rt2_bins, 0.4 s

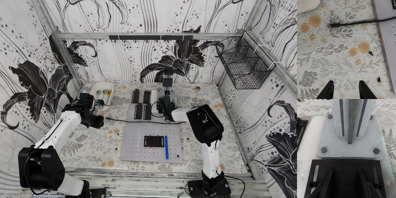R 500 -161 54, 78 -8 -62, -11 -99 -2, 52. L 334 249 146, 32 -12 -94, -38 -93 -1, 38. Camera -128 -11 869, 65 -3 -76, -7 -100 -2

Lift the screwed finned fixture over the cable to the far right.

0 127 127 119 127 132 128 124 128 128 128 128 128 128 148
